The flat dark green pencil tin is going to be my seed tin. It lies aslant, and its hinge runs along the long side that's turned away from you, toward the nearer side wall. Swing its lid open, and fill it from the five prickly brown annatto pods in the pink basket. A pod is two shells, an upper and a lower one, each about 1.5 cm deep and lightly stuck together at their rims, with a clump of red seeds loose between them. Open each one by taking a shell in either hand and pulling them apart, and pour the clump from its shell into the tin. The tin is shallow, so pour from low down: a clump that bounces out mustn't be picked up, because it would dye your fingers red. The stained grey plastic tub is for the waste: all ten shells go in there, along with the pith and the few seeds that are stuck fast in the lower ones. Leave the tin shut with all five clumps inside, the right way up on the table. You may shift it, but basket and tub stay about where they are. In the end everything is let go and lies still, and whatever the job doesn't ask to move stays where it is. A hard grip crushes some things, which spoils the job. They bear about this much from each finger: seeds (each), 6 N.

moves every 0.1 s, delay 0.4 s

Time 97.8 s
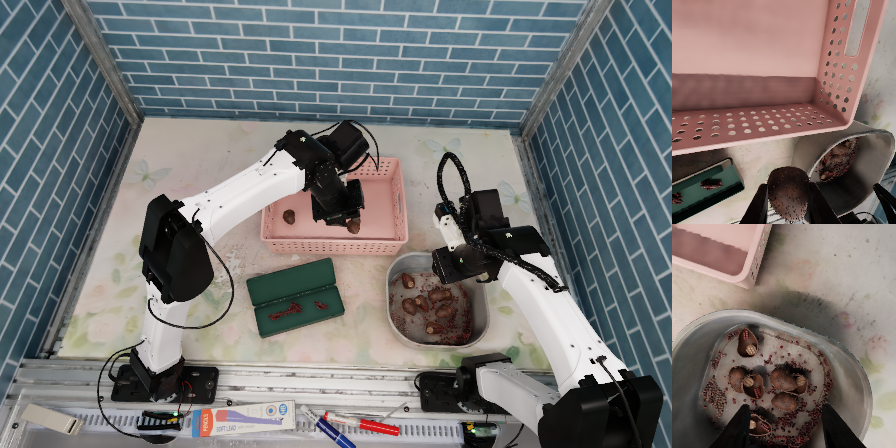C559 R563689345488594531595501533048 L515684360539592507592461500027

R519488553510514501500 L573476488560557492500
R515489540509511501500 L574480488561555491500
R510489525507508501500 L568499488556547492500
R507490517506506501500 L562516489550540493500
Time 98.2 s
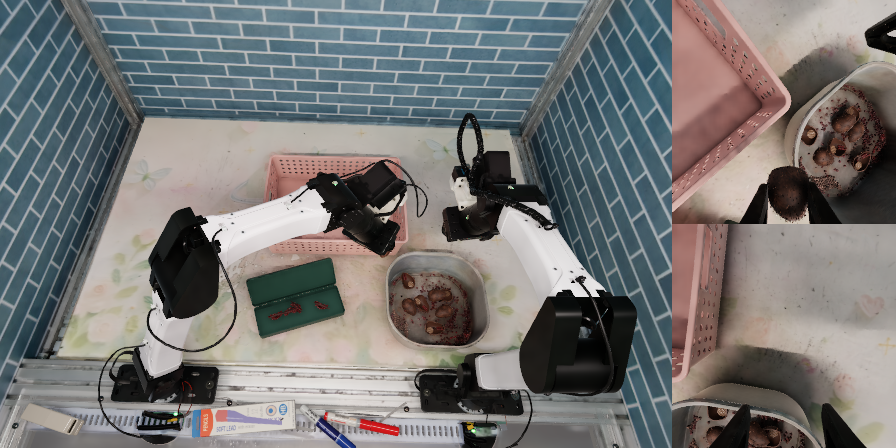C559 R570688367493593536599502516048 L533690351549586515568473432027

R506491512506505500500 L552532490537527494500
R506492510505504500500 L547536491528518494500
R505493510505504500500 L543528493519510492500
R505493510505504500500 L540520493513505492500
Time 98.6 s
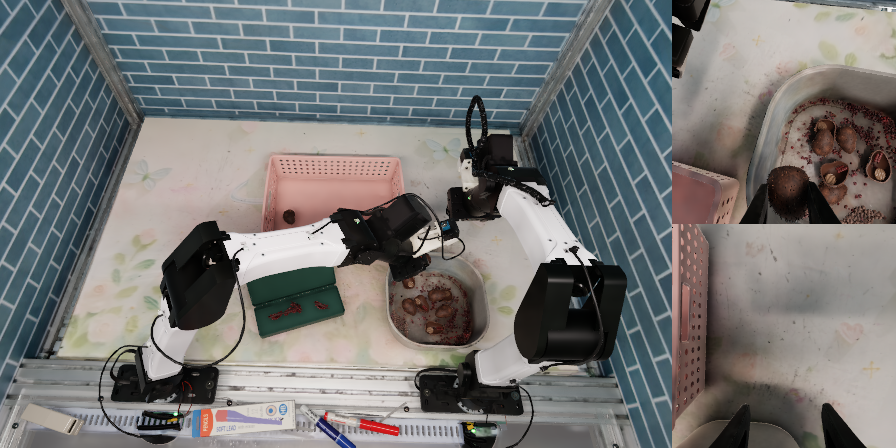C559 R573688377495592539600502509048 L551692344564574521519512403027

R504493509505503500500 L531504496509502492514
R503494507504502500500 L523501497506501494513
R502496504 L514482501505501494508
R501497502 L507467505505501494500
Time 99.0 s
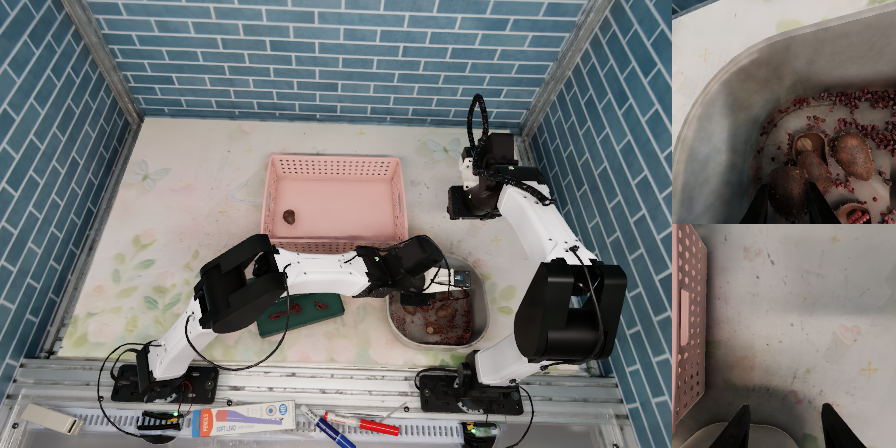C559 R574687377496591540600502507048 L561711340567571522497531405027

L498448509505501495500
L491430510504501495500
L479415517503499494500
L471405524502497491500
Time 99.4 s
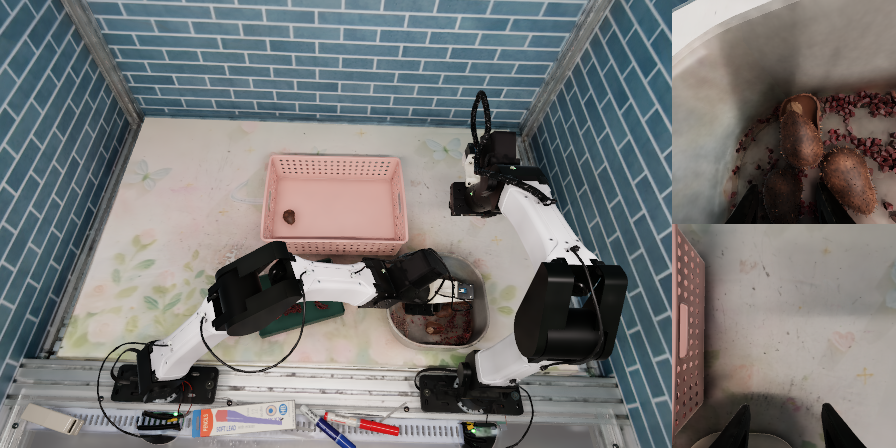C559 R575686379497590543600501505048 L564718338567571521495533406039

L456422530497488493500
L442449531491480497500
L431475530484468502500
L426488530478458505500
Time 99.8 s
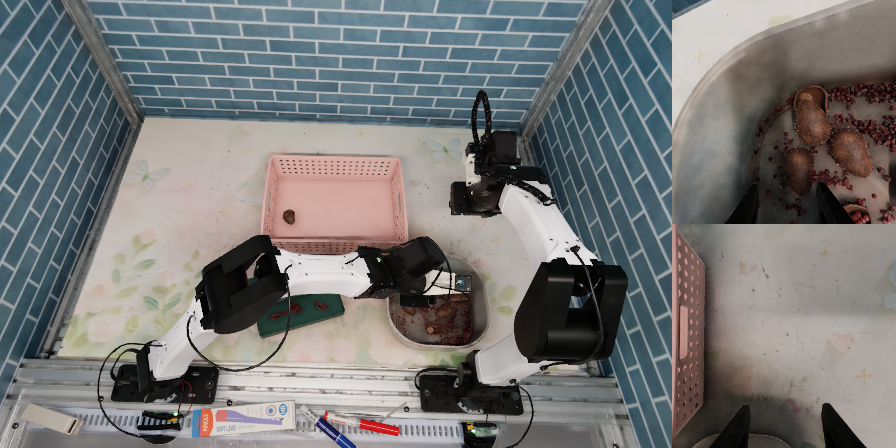C559 R575686379497590544600501505048 L559707341566572522495533406039

L425488532478450505500
L423484533479446504500
L422480534481443503500
L423475536484441502500
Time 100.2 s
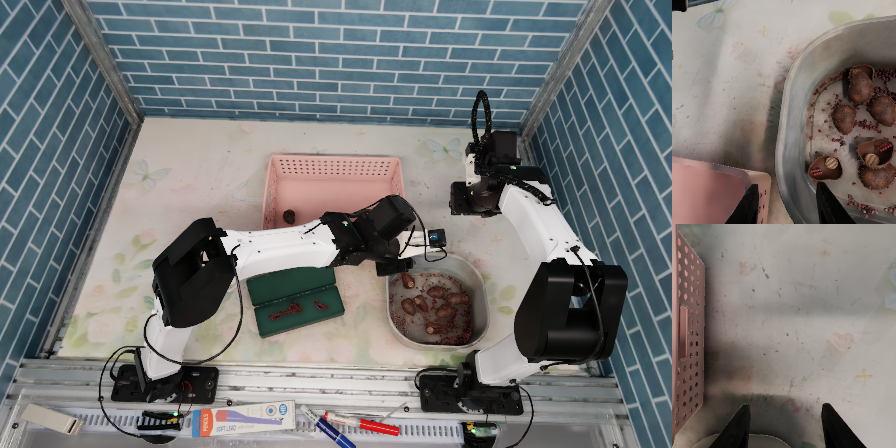C559 R575686379497590544600501505048 L541695352560575528515524404039

L425471537487440502500
L425472535489440503500
L426479534491440504500
L426490533491440506500
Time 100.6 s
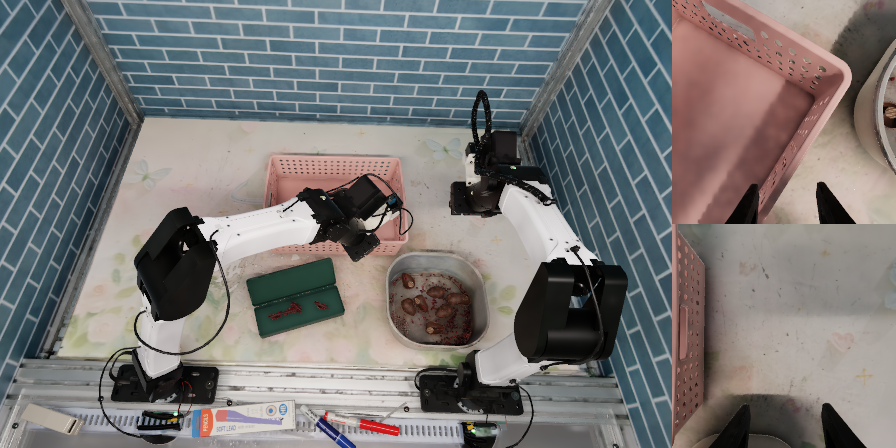C559 R575686379497590544600501505048 L517698361534589532560506420039

L435509533493446506500
L443519533496453505500
L456530525498466504500
L468534519501477503500
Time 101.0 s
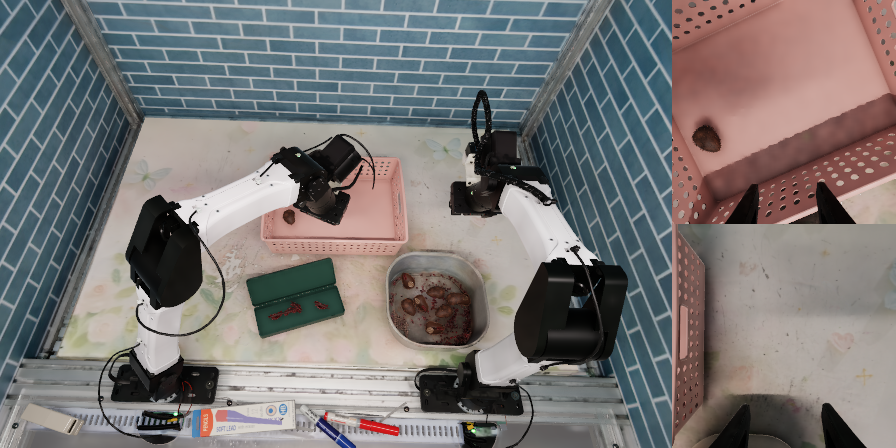C559 R575686379497590544600501505048 L496691374512593534594500467039

L478527511502487503500
L484523505502492504500
L491511505503496503500
L495503506504497503500
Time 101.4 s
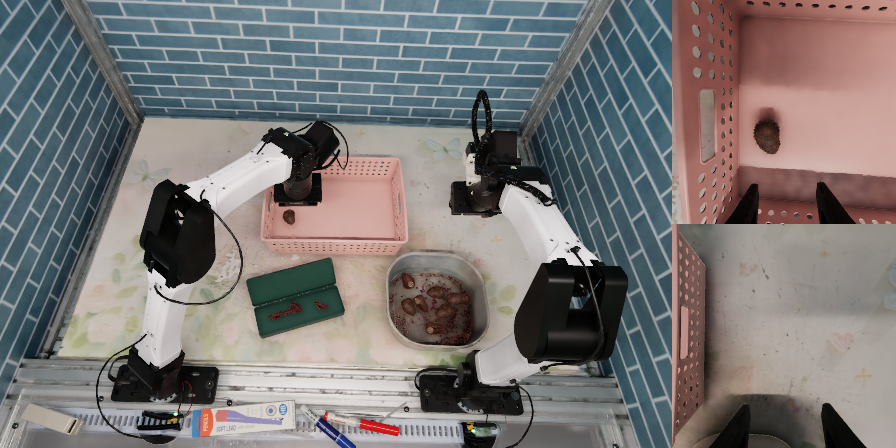C559 R575686379497590544600501505048 L480700384493596526599504510039

L496499506504497503500
L496498505504497503500
L495498505503498503500
L495498505503498503500
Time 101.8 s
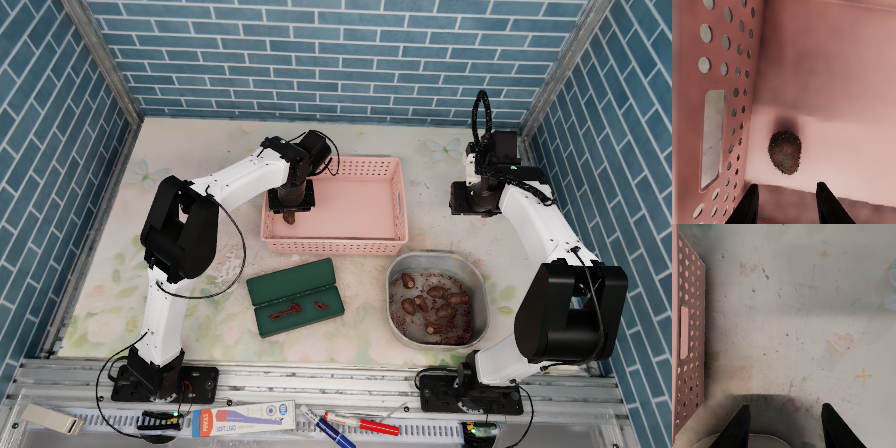C559 R575686379497590544600501505048 L476707384490597523598506517039

L496498504503499502500
L497498503
L499499501
hold
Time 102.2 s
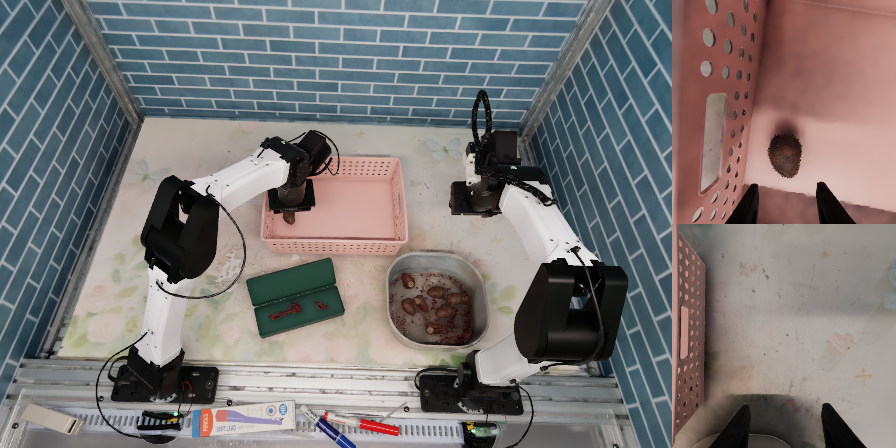C559 R575686379497590544600501505048 L476707384489596525598506518039

hold
hold
hold
L501498500
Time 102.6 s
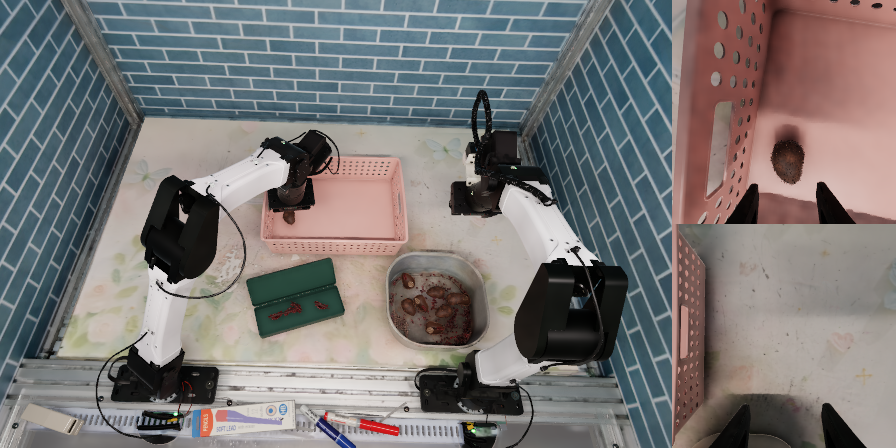C559 R575686379497590544600501505048 L475707385487596527598507519039

L501498500
L501497500
L501498500
L501498500
L501498500
L501498500
L501498500
L501498500
L500498500
L500498500
L501498500
L502501503
L503505505502501499500
L502513506
L500523506
L498525502499501500500
L498524502
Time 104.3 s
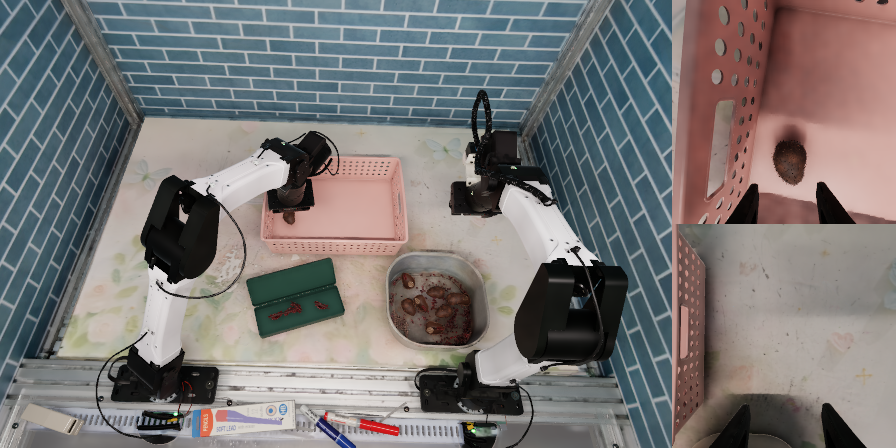C559 R575686379497590544600501505048 L475707385487596527598508519039

L499519502498501501500
L499518501
L499516500498501501500
L498515500497501501500
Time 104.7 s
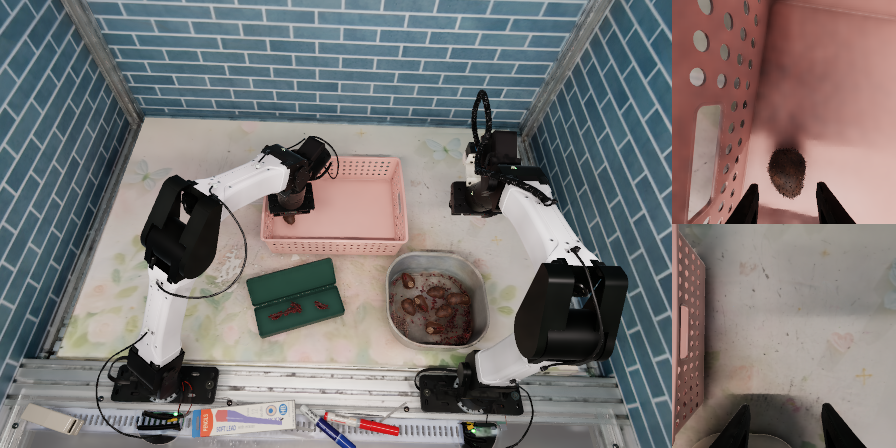C559 R575686379497590544600501505048 L475711386488595528598506519039

L498515499497501502500
L498514499497501502500
L498514499497501502500
L498512499
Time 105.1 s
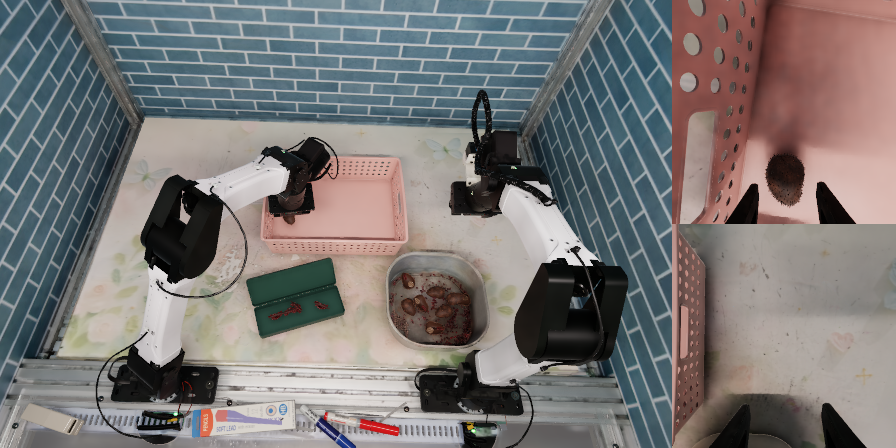C559 R575686379497590544600501505048 L475712386489595529598506519039

L499508500
L499503500
hold
hold
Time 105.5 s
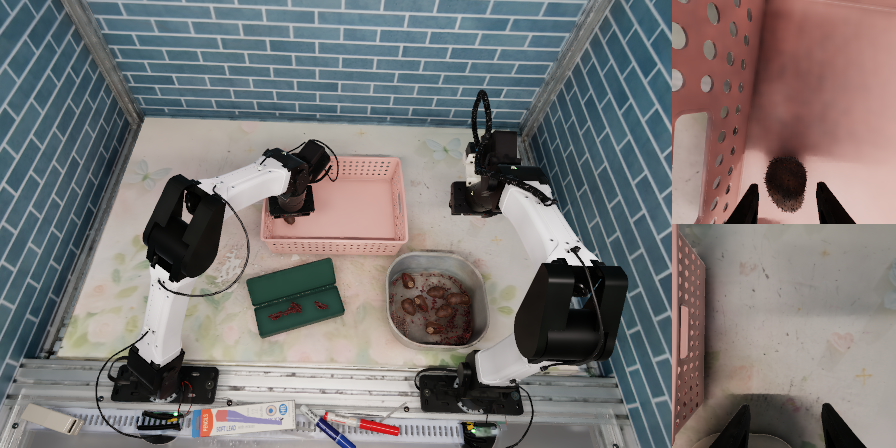C559 R575686379497590544600501505048 L475715386488595528598507518039

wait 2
R493497504505497501500 L500500499500500500482
R487494507510495502500 L500500499500500500482
R470491506519488505500 L500500499500500500491
R455491503526481507500 L499500498499500500494
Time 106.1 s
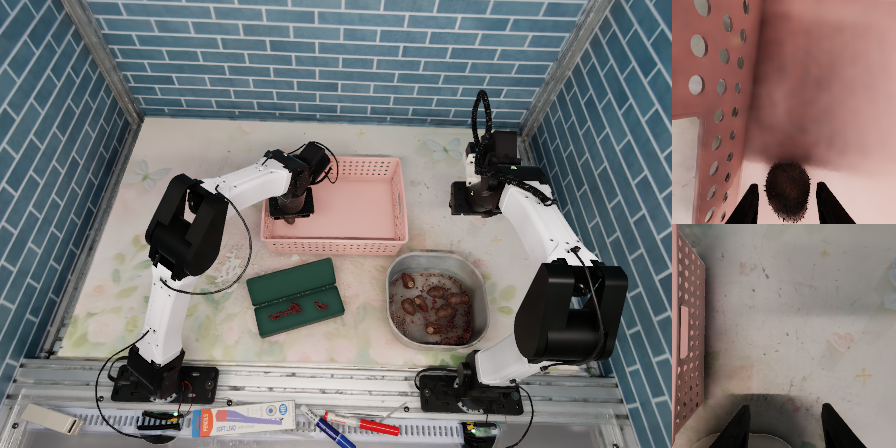C559 R575686379497590544600501505048 L475716386487595527598508518039

R438492497531474509500 L500495495498498499494
R430488496536471510500 L501490492496497499494
R429485496538470511500 L506475489494492494504
R431481496538471511500 L512460487491487488500
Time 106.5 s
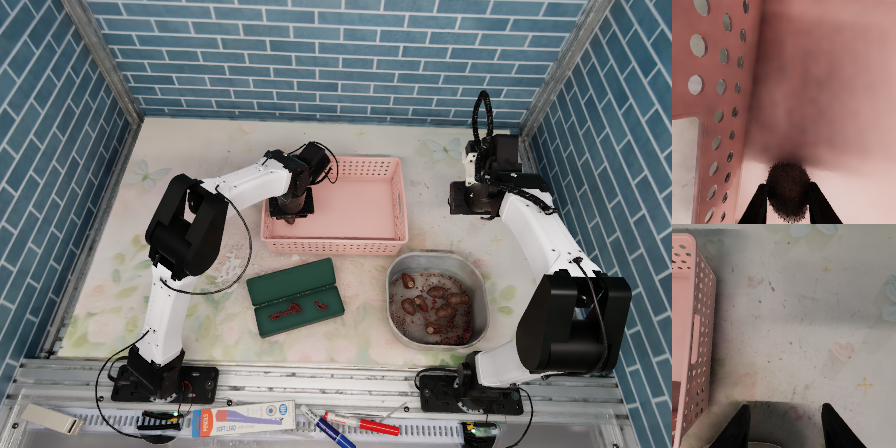C559 R572684379494585553600502509048 L475716386487595527598508518028

R435478498537472511500 L521446489491478480500
R438476496537473512500 L525439488489471474500
R443475495535475512500 L528443478485466471500
R446475492534476512500 L532447468482464470500
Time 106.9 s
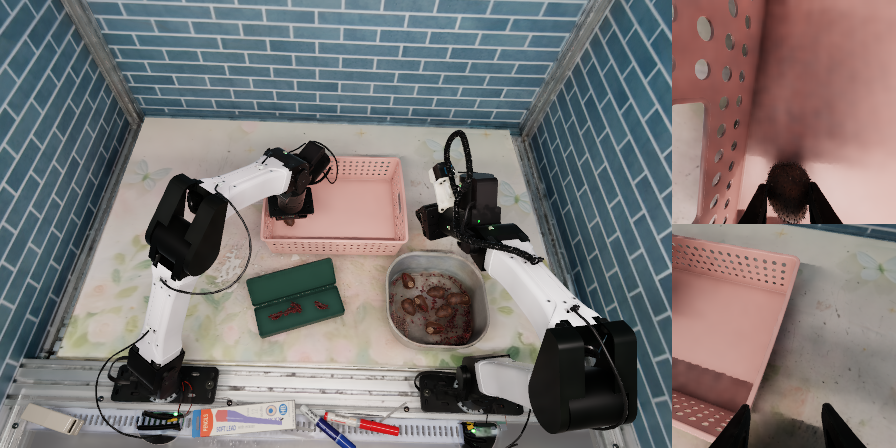C559 R553685374470566569593504537048 L475714384488597523598507520028

R449477491532478511500 L535454459478465472500
R452478489531479511500 L537452455477466473500
R454480488529480511500 L534451462482472477500
R457481486528481511500 L530452466485478481500
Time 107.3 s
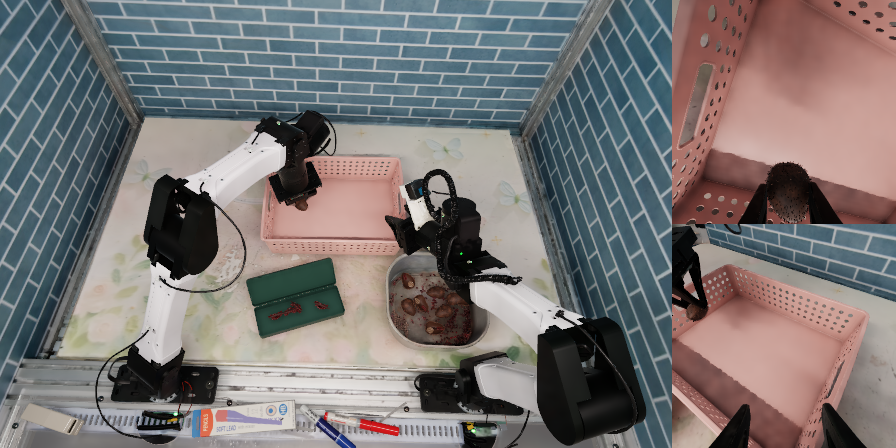C559 R536684371446542573580498559048 L484698384507599515588487545028

R460485485524484510500 L523459475491486486500
R463488484520486508500 L516466483495492490500
R470490486515490506500 L509473488498495493500
R478491488511493505500 L507475491500497495500
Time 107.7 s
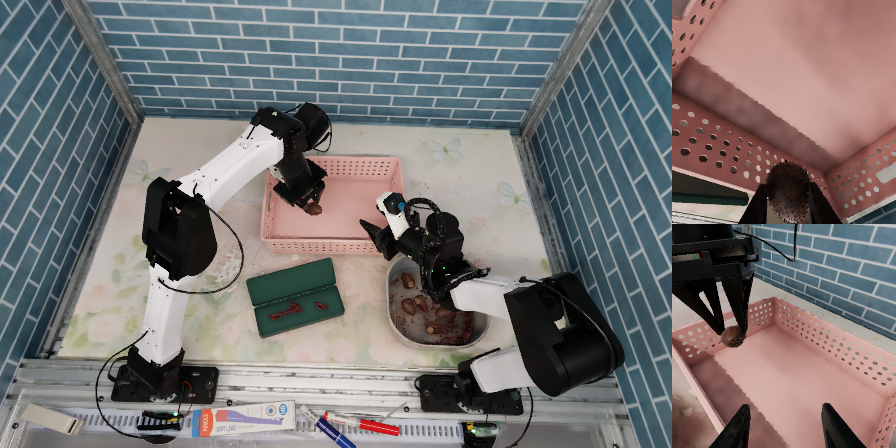C559 R521684369430522568567490573048 L492691375525597500566483573028

R487490493508496504500 L506476492501499495500
R493491496506498503500 L506476492501499495500
R496493498505498503500 L506476492501500495500
R496495498504499502500 L505478494502500496500
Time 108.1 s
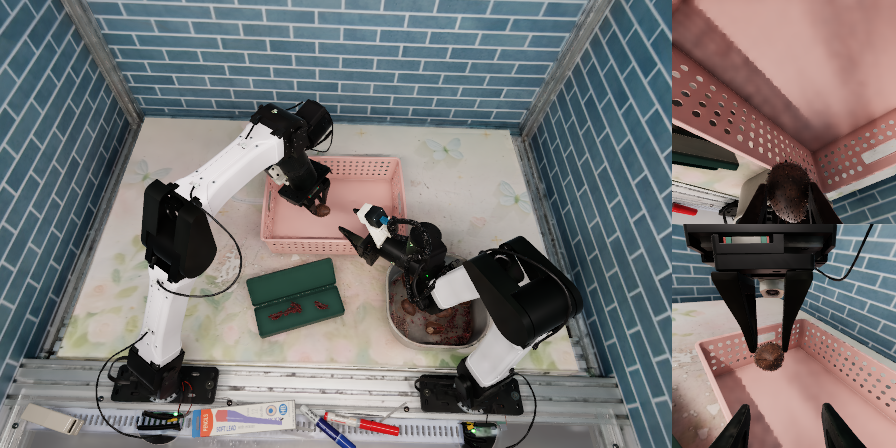C559 R510685366420510559557483580048 L495687372531595497558484580028

R496496498504499502500 L503485496501500497500
R496496498503499502500 L501495497
R497497498502499501500 L500502499
R498497499 L500505501
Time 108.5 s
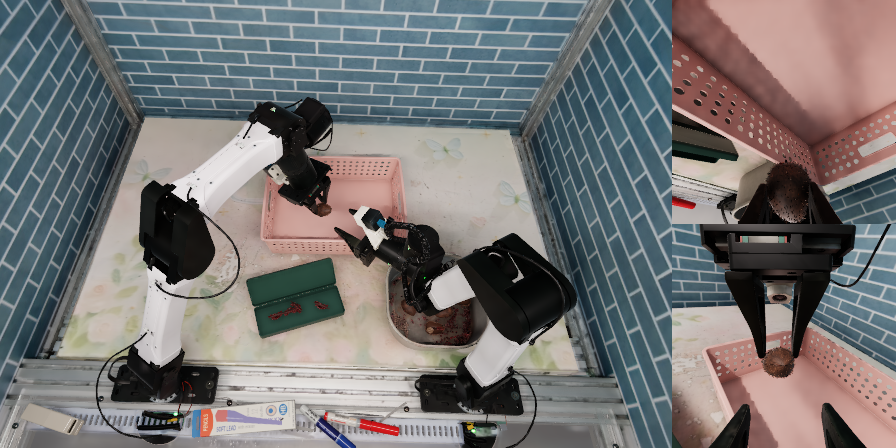C559 R509684365419507558556481580048 L496684371533594497557483580028

R499498499 L500505501
L500504501
L500504502
L500504502
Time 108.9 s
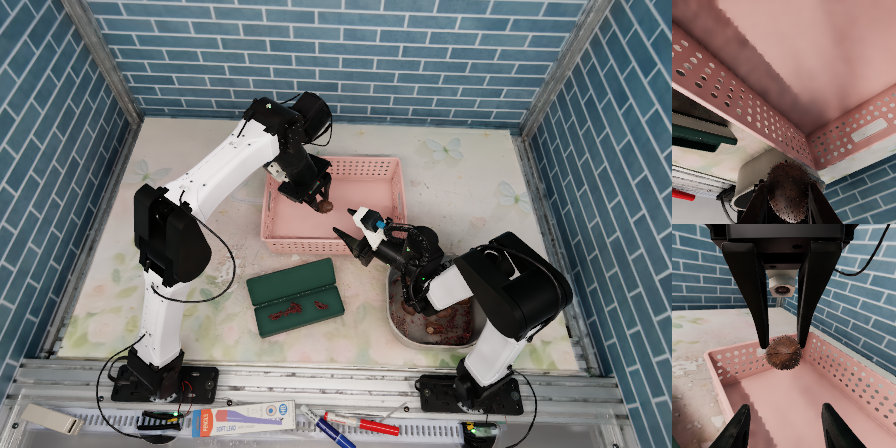C559 R508683365418504558556480581048 L497680369535594498556481580028

L500504501
L500504501
L500504501
L500504501
L500504501
L500504501
L500504501
L500504501
L500503501
L500502501
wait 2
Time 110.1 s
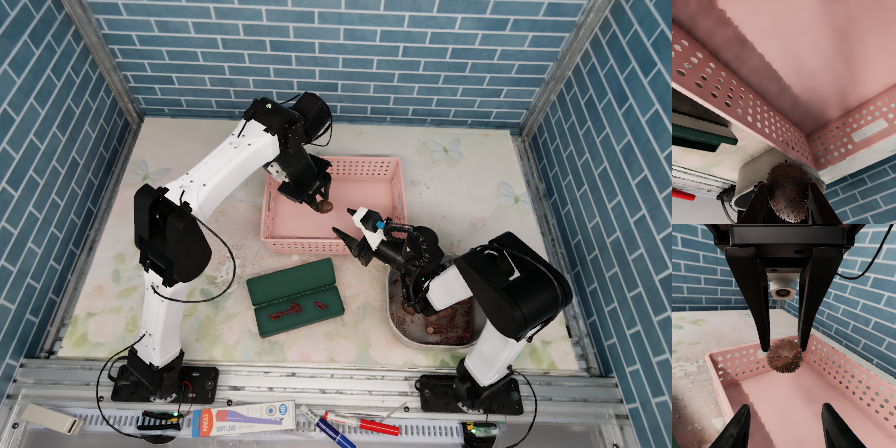C559 R508683364418504557556479581048 L497680369535594498556481580028

hold
hold
hold
hold
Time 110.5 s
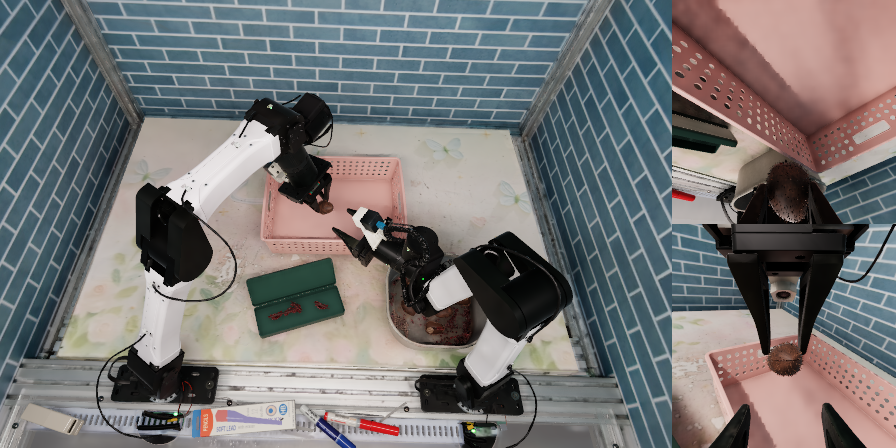C559 R508683364418504557556480581048 L497681370535594497556481580028

R497500503
R494501506
R486501511
R479504514
R479508514497501499500
R484510513497502498500
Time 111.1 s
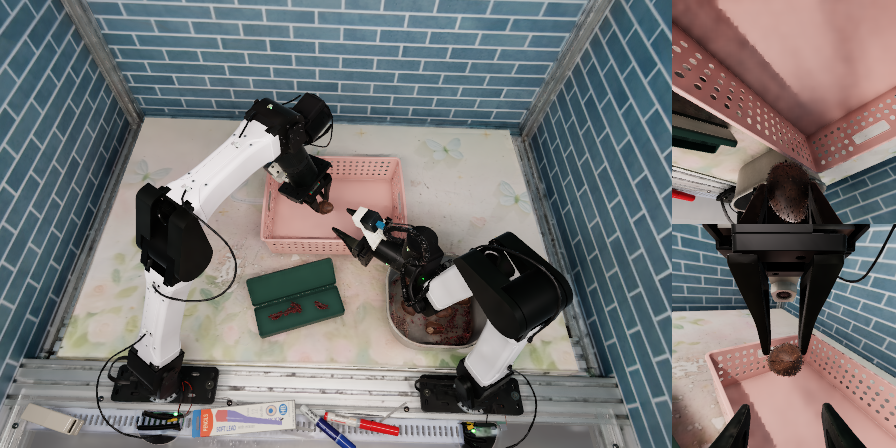C559 R507682365418504557555479581048 L497681370535594497556481580028

R492512510497503498500
R497513509497503498500
R500513506497502498500
R501512505497502498500
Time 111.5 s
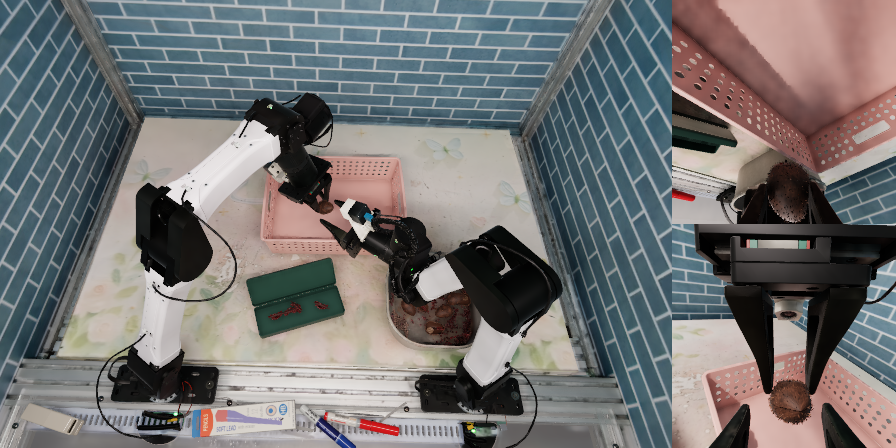C559 R500679368417501555554478582048 L497681370535594497556481580028

R501511504498502499500
R501510504498502499500
R501509504498502499500
R501506503
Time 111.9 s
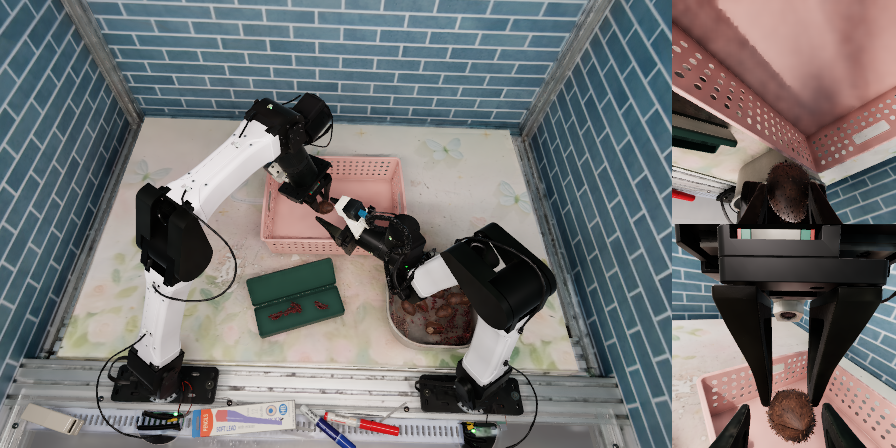C559 R498680369417502556554478581048 L497681370535594497556481580028

R501502502
R501501502
hold
R500498501
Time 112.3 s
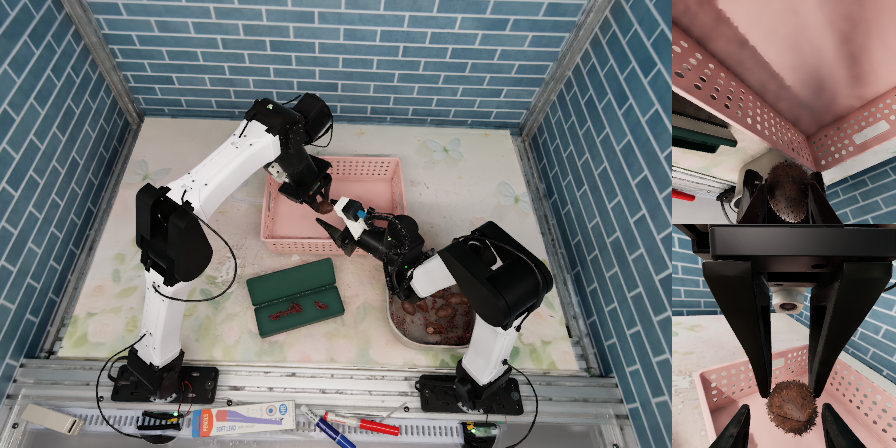C559 R499682370417504556555479581048 L497681370535594497556481580028

R500498500
R500498500
hold
hold
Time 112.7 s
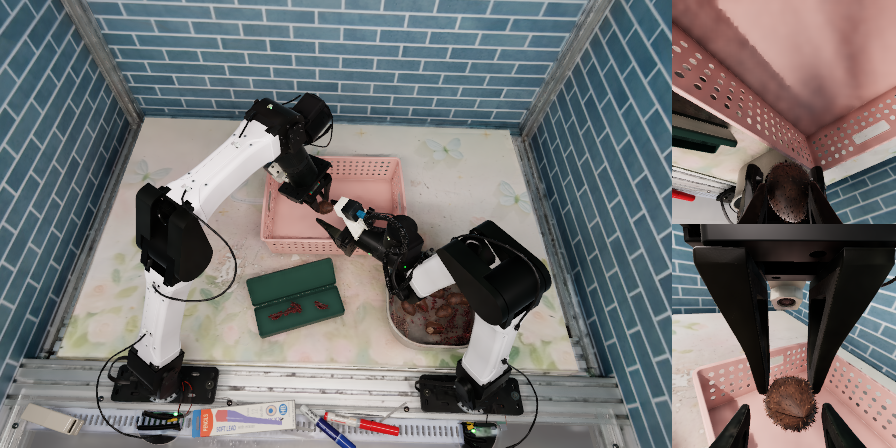C559 R499683370418504557555479581048 L497681370535594497556481580028

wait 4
R500500500500500500474
R500500500500500500474
R500500500500500500486
R500500499500499500493
R500500499500499500493 L498499499
R499500499500499500493 L496497498500501501500
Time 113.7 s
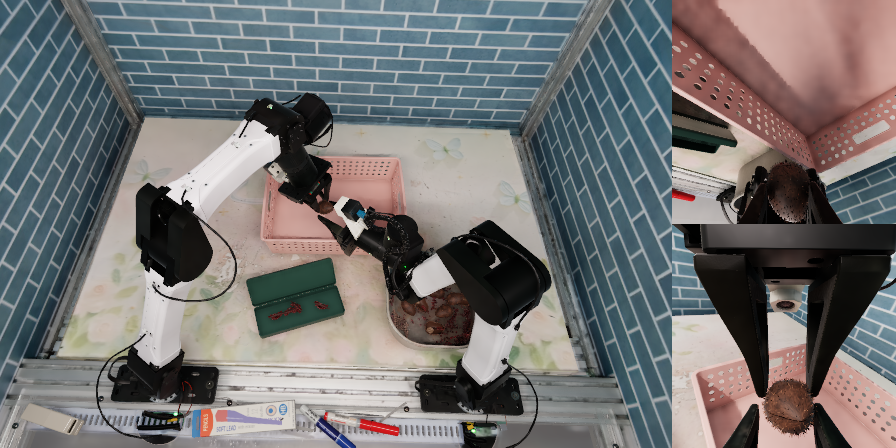C559 R499682370418503557555479581033 L497681370535594497556481581028

R499499499 L492492498
R500499499500500500504 L487486497499501501500
R500506491498499497490 L485481499
R499515482496497493490 L483479501
R500523467493492487504 L486486501499501501500
R501528453492487481500 L489496499498500501500
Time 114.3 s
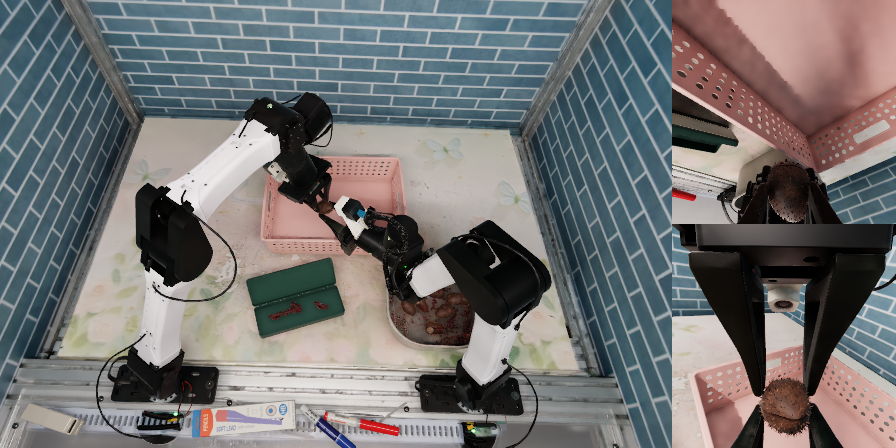C559 R499682370418503557556479580029 L496680369535594497557481580028

R502524448492482478490 L492503496497501501500
R503524445491478476490 L495503496497501501500
R504526442489474475504 L495503497
R505531438486471475500 L496503497
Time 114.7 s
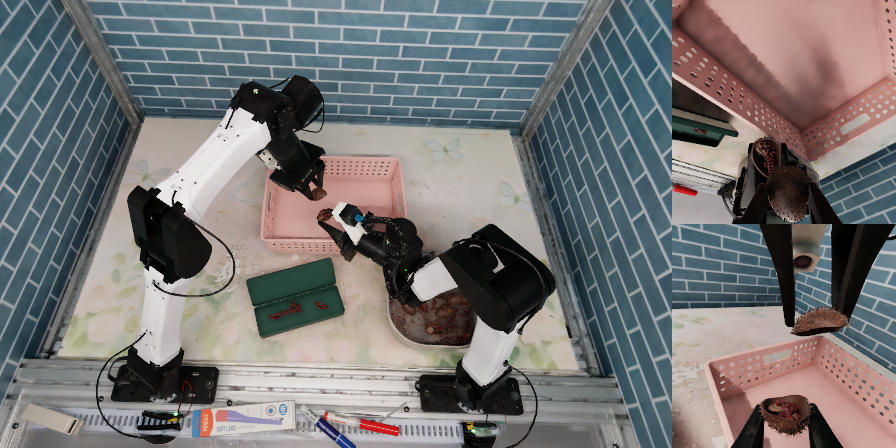C559 R498685366416509554552479583029 L493672372536593500556478580028

R504530435486467477500 L497503498
R502524433486463481490 L497502498
R503530438485462484490 L498502499
R504536443484462487504 L499502499
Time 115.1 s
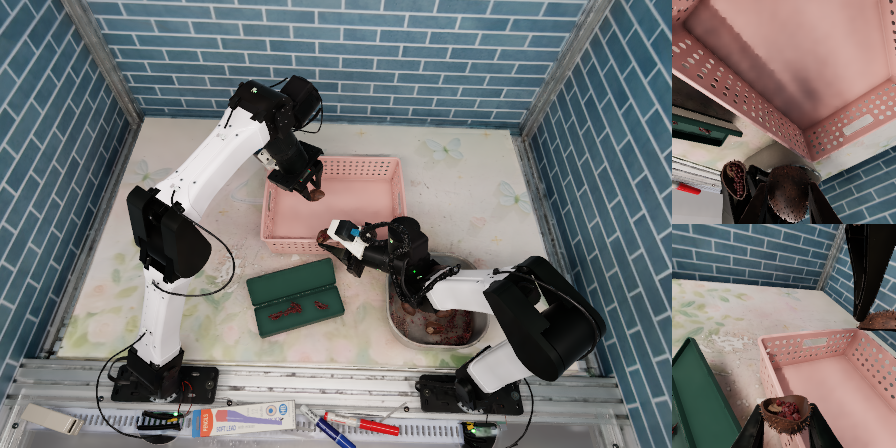C559 R498685352411527537531476592029 L492673371535594499557480580028

R507551456483470484500 L500501499
R511562465484477480500
R513555474490485475490
R514545480495491471490
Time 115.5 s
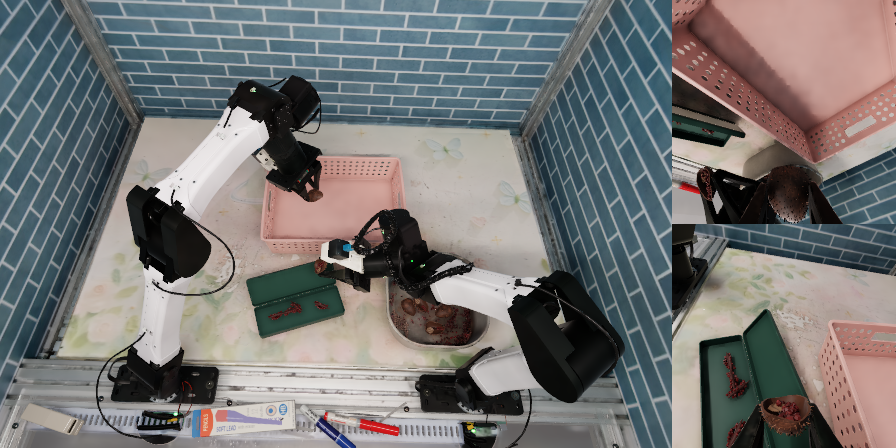C559 R497690339410544505497483598029 L491673371534594498557481580028

R513530483500494469504
R514524486502496467500
R517520488503498467500
R520517489503499466490
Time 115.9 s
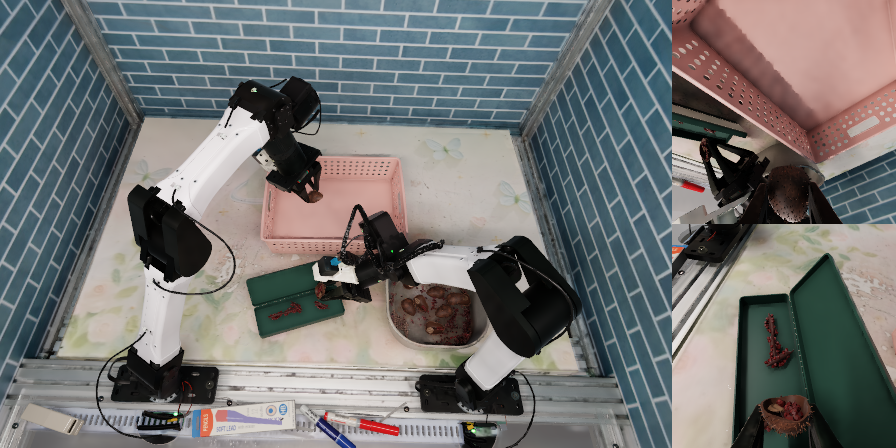C559 R497706333422559482476498597029 L491673371534594497557482580028

R520514490503500469490
R518512490502500472504
R517511490500500478500
R515510490499500483500
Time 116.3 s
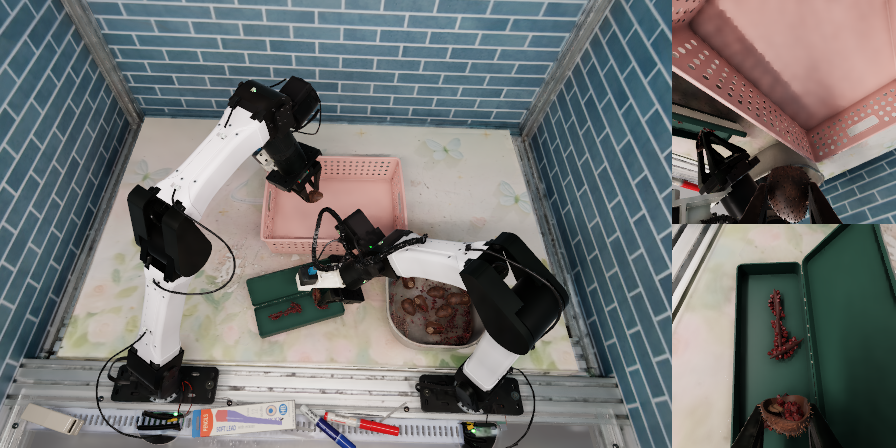C559 R495710332439578484471498596029 L492673371535594497557481580028

R516509490497500488490
R515507490496500490490
R514507490496500492504
R512506490496500493500
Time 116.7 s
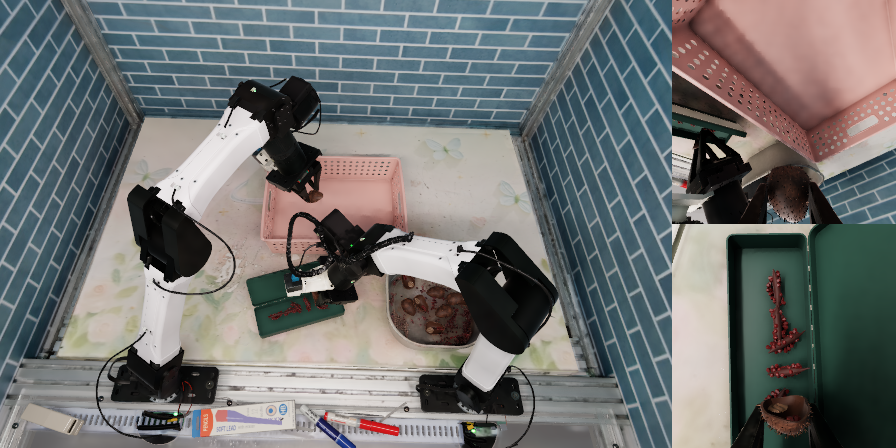C559 R494710331455589489470497595029 L492673371535594497557481580028

R511506490495499494500
R511506489495499494500
R510505490496499495500
R507503493497499496490
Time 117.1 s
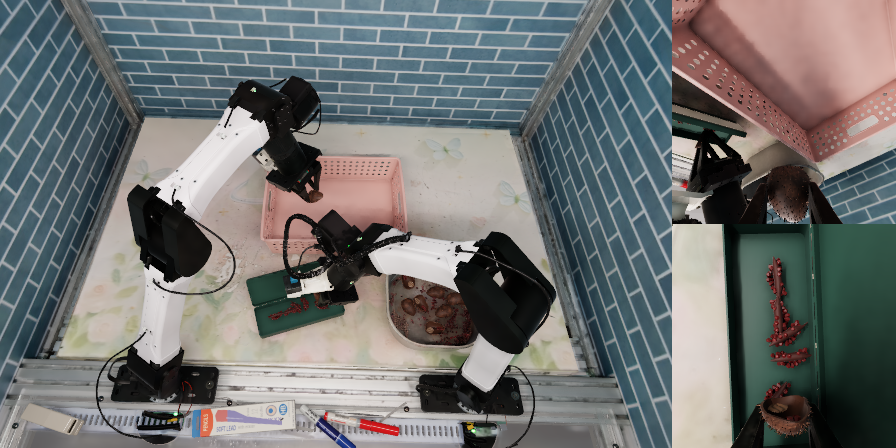C559 R495711332459591490470497595029 L492673371535594497557481580028

R504502495498499498504
R502501498
hold
hold
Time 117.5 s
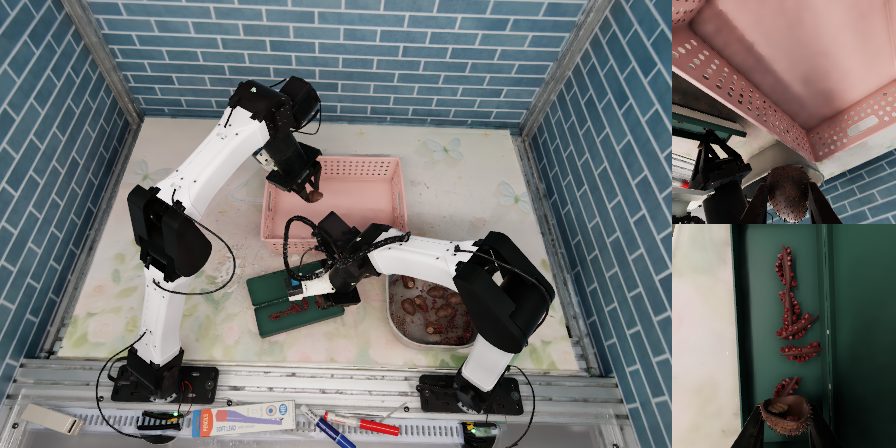C559 R497712330462592487470501595029 L492673371535594497557481580028

hold
hold
R502494498499500499500
R506490496498500498500
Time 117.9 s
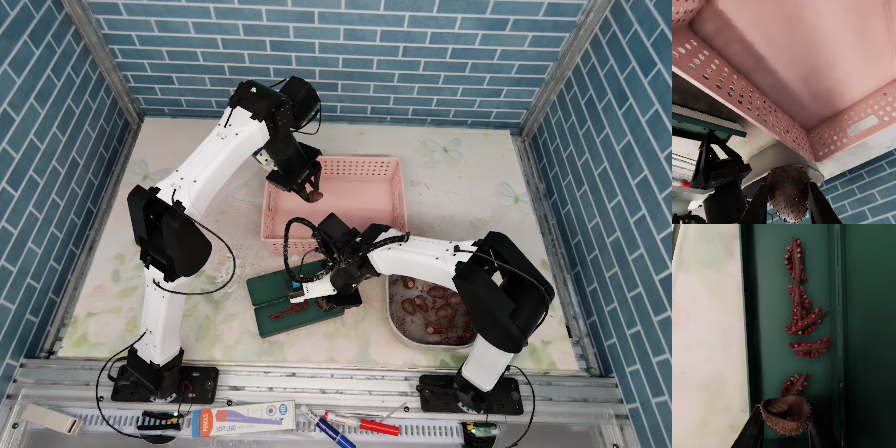C559 R498712329464592486470503595029 L492673371535594497557481580028

R510475495499502496500
R514461495500504495500
R516443499504507496500
R518433501508510497500
R530442499510513496490
R541455496510514494490
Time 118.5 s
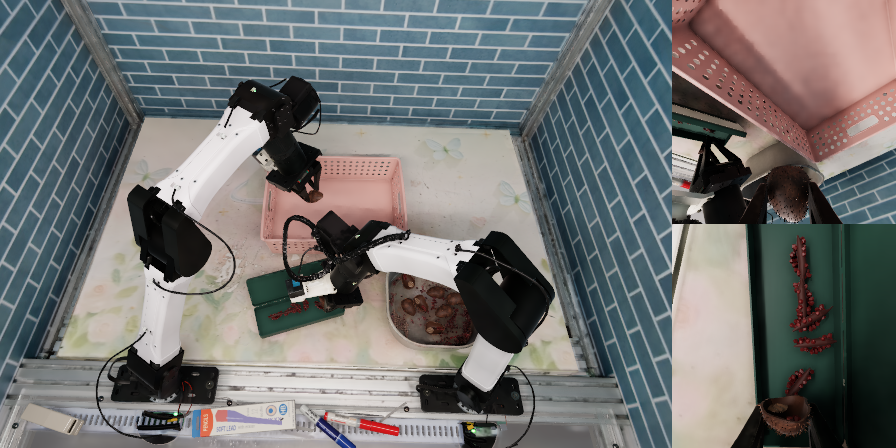C559 R499709328467593484470506595029 L492673371535594497557481580028

R558475493509515492504
R569488492508516491500
R577499492508518491500
R579502495508519491490
